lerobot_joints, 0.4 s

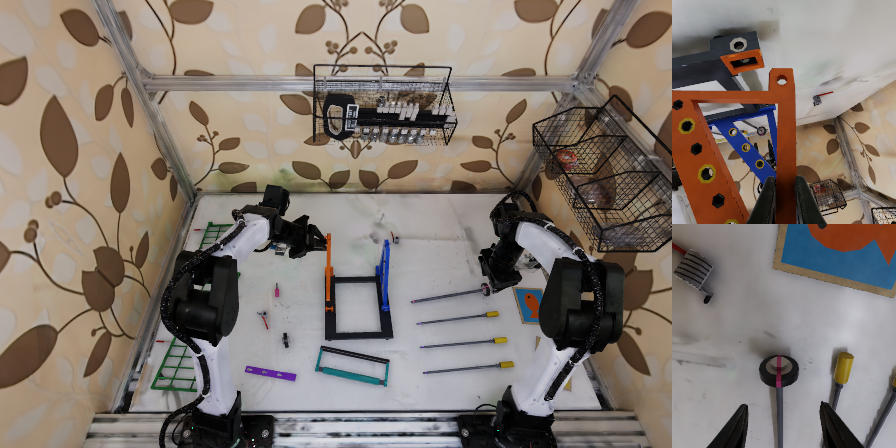R joints -6 108 81 -62 4 75, 344 -351 73, 0 -7 -100, -99 -14 1, 49. L joints -12 113 87 -40 44 -107, 418 98 142, 15 -75 -65, 98 1 22, 13. Camera -130 63 898, 63 0 -77, 0 -100 0
{"right_j1.pos": -6.2, "right_j2.pos": 107.8, "right_j3.pos": 80.5, "right_j4.pos": -62.0, "right_j5.pos": 4.3, "right_j6.pos": 75.5, "right_grip.pos": 53, "left_j1.pos": -12.4, "left_j2.pos": 112.9, "left_j3.pos": 87.1, "left_j4.pos": -40.0, "left_j5.pos": 44.0, "left_j6.pos": -106.6, "left_grip.pos": 14}

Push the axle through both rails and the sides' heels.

{"right_j1.pos": -6.2, "right_j2.pos": 107.8, "right_j3.pos": 80.6, "right_j4.pos": -62.0, "right_j5.pos": 4.3, "right_j6.pos": 75.5, "right_grip.pos": 53, "left_j1.pos": -12.3, "left_j2.pos": 112.5, "left_j3.pos": 86.2, "left_j4.pos": -40.5, "left_j5.pos": 45.8, "left_j6.pos": -107.4, "left_grip.pos": 0}
